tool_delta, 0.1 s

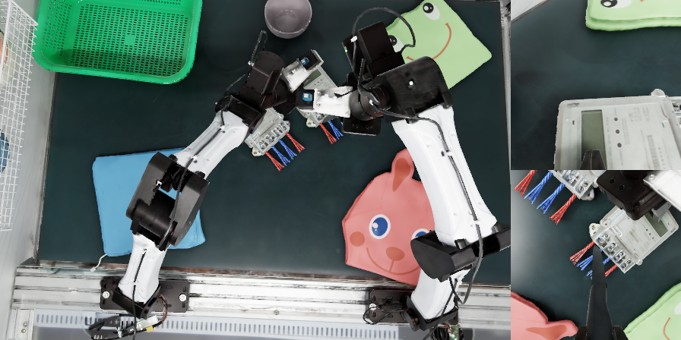R 176 727 214, -10 98 15, 9 -14 99, 18. L 114 877 331, 69 57 45, 54 1 -84, 0. Camera 940, 0 99 13, 100 0 0

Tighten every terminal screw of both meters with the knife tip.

R503507498497501500482 L489503501499497499500
